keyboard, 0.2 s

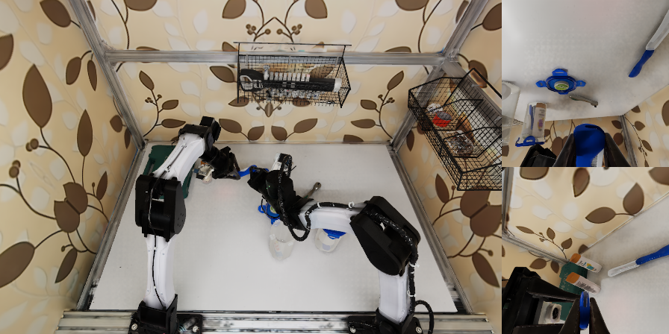R 10 703 572, -44 22 87, 60 80 10, 8. L -48 732 580, 58 81 7, -3 -7 100, 27. Camera 885, 0 77 64, 100 0 0

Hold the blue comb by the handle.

R> x8 L> z11
